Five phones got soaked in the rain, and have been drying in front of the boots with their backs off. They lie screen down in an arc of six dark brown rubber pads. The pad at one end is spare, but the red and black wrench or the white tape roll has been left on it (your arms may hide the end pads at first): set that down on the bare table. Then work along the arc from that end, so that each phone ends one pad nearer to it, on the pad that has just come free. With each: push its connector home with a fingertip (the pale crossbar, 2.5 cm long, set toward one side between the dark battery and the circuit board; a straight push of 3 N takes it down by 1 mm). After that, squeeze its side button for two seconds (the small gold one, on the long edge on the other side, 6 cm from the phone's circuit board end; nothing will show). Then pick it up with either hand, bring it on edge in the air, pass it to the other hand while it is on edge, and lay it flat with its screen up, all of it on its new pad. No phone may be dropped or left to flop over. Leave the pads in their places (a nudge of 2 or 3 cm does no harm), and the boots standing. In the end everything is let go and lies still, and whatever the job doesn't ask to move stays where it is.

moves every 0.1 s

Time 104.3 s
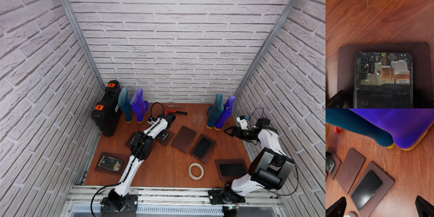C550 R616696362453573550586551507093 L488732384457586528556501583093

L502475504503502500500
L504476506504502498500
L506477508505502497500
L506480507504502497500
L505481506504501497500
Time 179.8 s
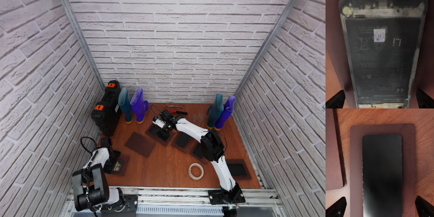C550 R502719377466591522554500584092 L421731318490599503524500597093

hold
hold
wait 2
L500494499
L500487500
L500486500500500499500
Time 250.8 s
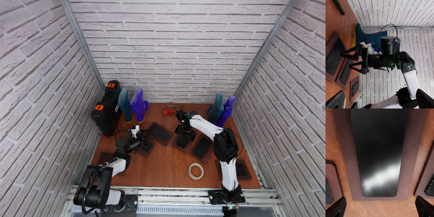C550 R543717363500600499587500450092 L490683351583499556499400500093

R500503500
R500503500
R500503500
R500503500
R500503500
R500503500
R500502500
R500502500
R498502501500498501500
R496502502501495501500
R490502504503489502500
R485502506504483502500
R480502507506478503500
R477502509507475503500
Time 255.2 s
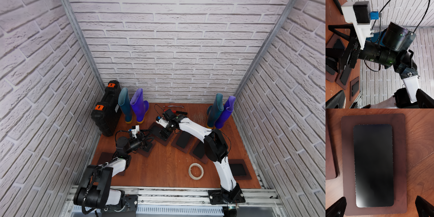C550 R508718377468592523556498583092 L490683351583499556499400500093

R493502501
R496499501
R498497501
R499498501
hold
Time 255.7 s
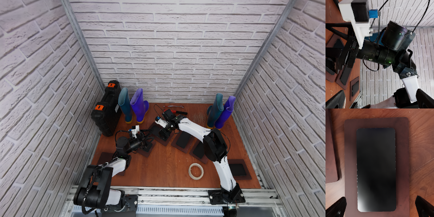C550 R506718378466591523555499584092 L490683351583499556499400500093

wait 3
R496506501
R492511502500499500500
R491518502
R493522501
R495521501
R496518501
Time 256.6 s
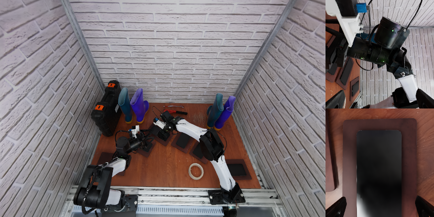C550 R503724378465591523553499585092 L490683351583499556499400500093

R498516500
R499515499
R500516499
R501517498
R501519497498500498500
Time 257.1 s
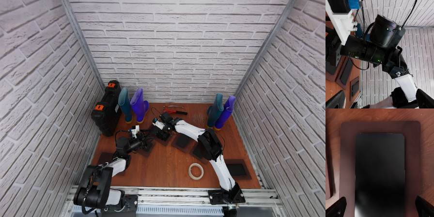C550 R501726379464590524553499585092 L490683351583499556499400500093

R502516497
R503513497
R503509497
R503506498
R503506498
R503506498
R503506498
R503506497
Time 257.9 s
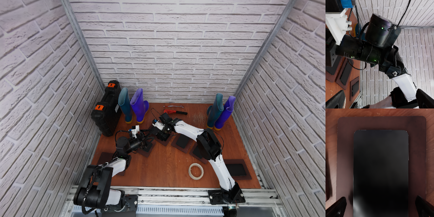C550 R501729379465591523553499585092 L490683351583499556499400500093

R503505498
R502504498
hold
hold
hold
hold
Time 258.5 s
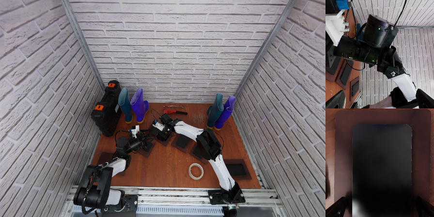C550 R501730378466591522553499585092 L490683351583499556499400500093

R500499500500500500467
R500499501500500500467
R500499500500500500482
R500499500500500500487
R500499500500500500487
R500499500500500500487
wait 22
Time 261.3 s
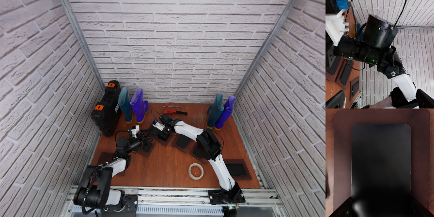C550 R502730378466591522553499585073 L490683351583499556499400500093

R500500500500500500521
R500500500500500500521
R500499500500500500516
R499499501
R499499502
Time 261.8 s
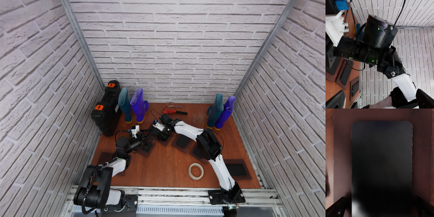C550 R502730378467592521553499585092 L490683351583499556499400500093

R498498502
R498490502
R498482502
R494483504
R491488506
R489494507
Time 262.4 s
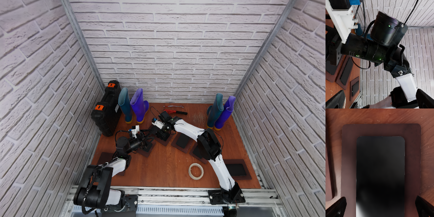C550 R500725380465591523553499585092 L490683351583499556499400500093

R490503506499501499500
R496510502498501498500
R500513500497502498500
R502513499498501498500
R502512500
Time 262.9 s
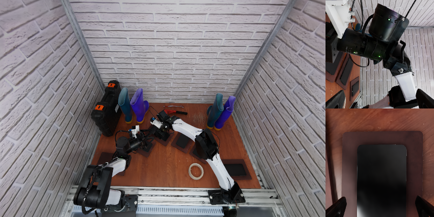C550 R497726381465591522553499585092 L490683351583499556499400500093

R501512501
R501514501
R501515501
R502515501
R502514500
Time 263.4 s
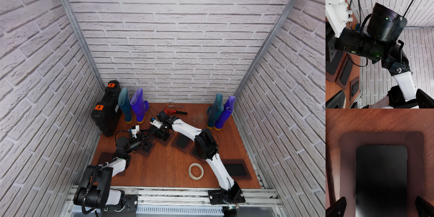C550 R497727381465591523553499585092 L490683351583499556499400500093

R503513499
R503513499
R503513499
R503512499
R503511499
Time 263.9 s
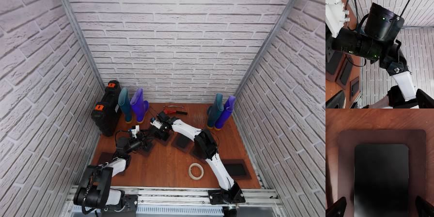C550 R497729381465591523553499585092 L490683351583499556499400500093

R503507499
R501502500
hold
R500498501
R500498501
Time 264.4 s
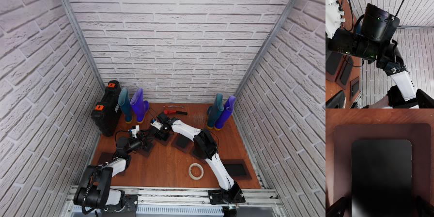C550 R497730381466591522553499585092 L490683351583499556499400500093

hold
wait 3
R500499500500500500467
R500499500500500500467
R500498500500500500482
R500499500500500500487
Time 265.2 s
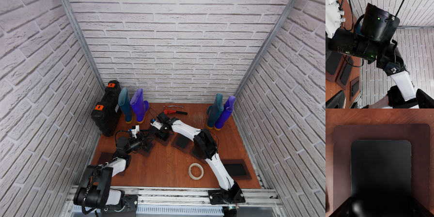C550 R497730381466591522553499585073 L490683351583499556499400500093

R500499500500500500487
R500499500500500500487
R500491500
R500484500
R499471497497503506490
R497458495495506511490
R494451492492508518490 L494500504
R491444489490509523490 L487501507499500500500
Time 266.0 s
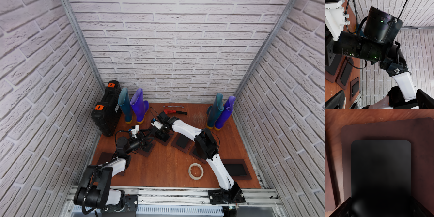C550 R497729379465592518557506582073 L489683351583499556499400500093

R490443491491509525490 L475501513
R487445495493509526490 L468499517499501500500
R486451498495507523490 L472496515
R484453496494507524490 L479495511500504500500
R483450495493507526490 L485496506499506500500
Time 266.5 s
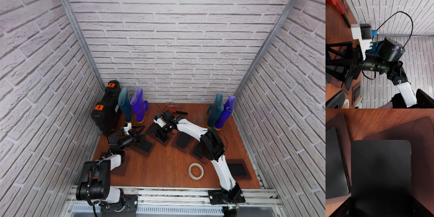C550 R497720374448585510564531570073 L476684358580500560498400502093

R484447493491507529490 L492497503499505500500
R484443495491507530490 L497498501499504500500
R483441496491506531490 L503499498500504500500
R482441495490505532490 L503498499500503500500
R482441493490504532490 L502498500
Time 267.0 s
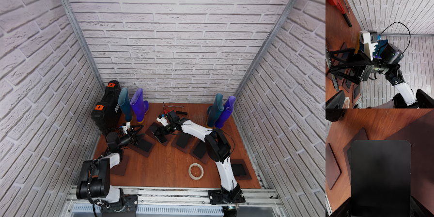C550 R495714369430571503561559553073 L474684359581501558498400503093

R482441492489503532490 L502498500
R483439492489502531490 L502497500
R483437492490501531490 L501498501
R485436491490500531490
R486435490489499531490
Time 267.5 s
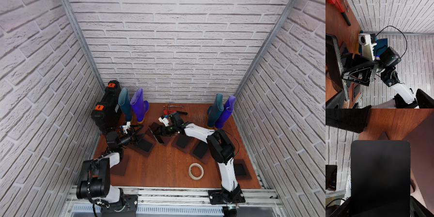C550 R492708365414551496547582531073 L474683359582500557498400503093

R487435489489498531490
R488434489489497531490
R489433488490497530490
R490434489492496528490
R492436491496496525490
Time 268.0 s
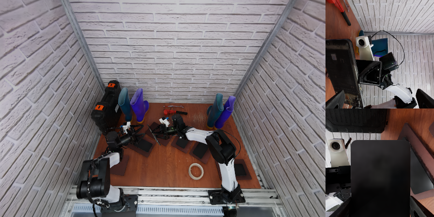C550 R489702361405529491528596508073 L474683359582500557498400503093

R494439492499495522490
R496446492501495519490
R498452491501495516490
R498457490501496515490
R499463491503496513490
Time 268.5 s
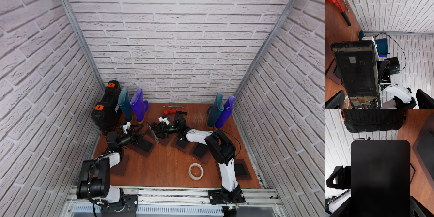C550 R488692360401512488512599497073 L474683359582500557498400503093

R498465491503496512490
R497467491503496511490
R498471491504496510490
R498477492505497508490
R499481493506497506490
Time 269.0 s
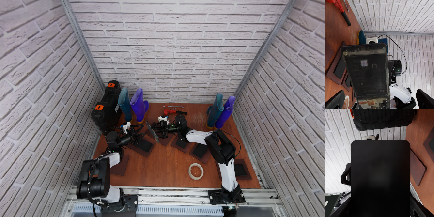C550 R487688359401505486506600493073 L474683359582500557498400503093

R499483494507498505490
R499483495507498505490
R499484495507498505490
R499484495507498505490
R500487496506499504490
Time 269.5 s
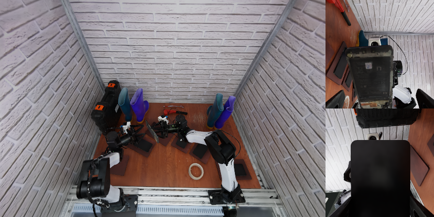C550 R487686358401503485504600496073 L474683359582500557498400503093

R500490498504499503490
R501492499503500502490
R501493500
R501495501
R501496501
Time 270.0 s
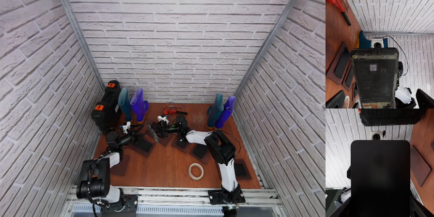C550 R487685357401501484502600498073 L474683359582500557498400503093

R501496501
R501496501
R500498501
hold
R500502501
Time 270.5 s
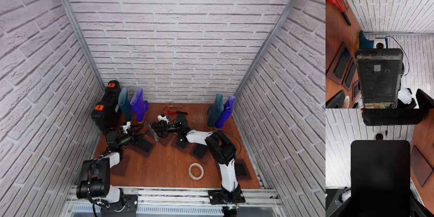C550 R487683357401501484501600499073 L474683359582500557498400503093

R500502501
R500502501
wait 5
L502500501
L505500502
L510500506501499501500
L514499508
L514500508
L511501509
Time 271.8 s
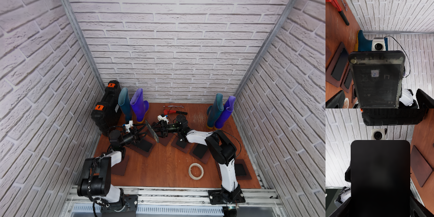C550 R487683357401501484501600500073 L478683360583500556499400502093

L508502508
L508501508
L508501506
L508501506
L508502506
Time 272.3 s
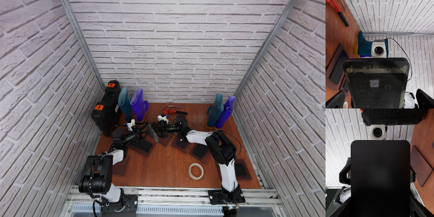C550 R487684357401501484501600499073 L481683363582500557499400502093

L506502505
L504501503
L501501502
hold
hold
hold
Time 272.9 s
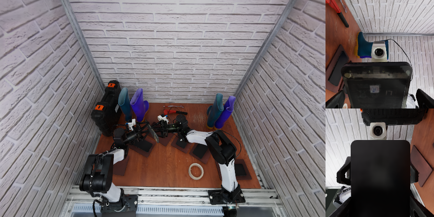C550 R487684357401501484501600499073 L482683364582501557499400502093

hold
hold
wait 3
L502500500
L504501501
L503501501
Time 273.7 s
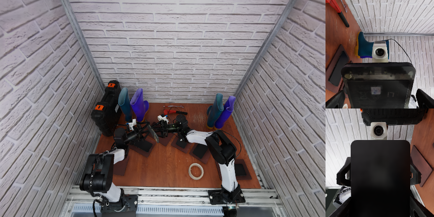C550 R487684357401501484501600499073 L483684364582501557500400503093

L501501501
L500499501501499500467
L500499501501499500467
L500499500501499500482
L500499500501499500488
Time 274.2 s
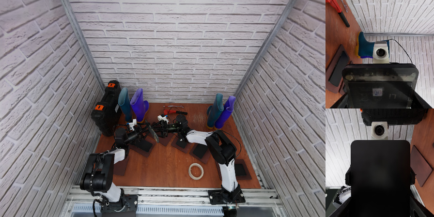C550 R487684357401501484501600499073 L483684365582501557500400503073

L500499500501499500488
L500499500501499500488
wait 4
R499500500500500500521
R499500500500500500521
R499500500500500499516
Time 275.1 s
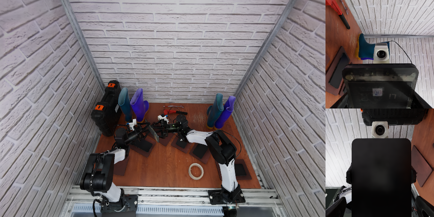C550 R487683357401501484501600500092 L483684365581502559500400503073

L500499498
L500498497
L500498498
R502500500 L500498498
R504499500 L500498498
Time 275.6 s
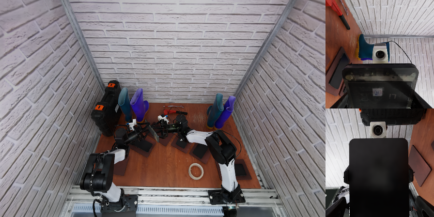C550 R487684357401502484502600499092 L483684365580501559500400502073

R511498501 L500499498
R517498502 L501499498
R518498502
R519497501
R517496500
